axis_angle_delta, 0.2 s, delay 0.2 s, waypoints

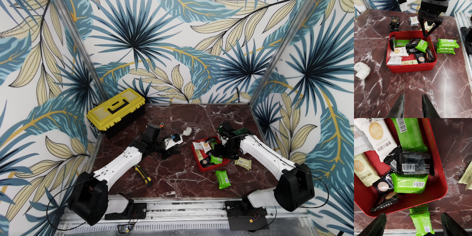R 238 -206 114, 7 4 -100, -12 -99 -5, 73. L 251 42 173, 12 -83 -55, -99 -16 2, 22. Camera -109 70 895, 62 -3 -78, -2 -100 2

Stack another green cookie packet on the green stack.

right position: 0.9 0.4 -0.4; rotation: 0.42 0.89 -0.14 8.8; gripper: 7.4
left position: 0.0 0.0 0.0; rotation: 0.27 -0.84 -0.47 0.5; gripper: 2.2
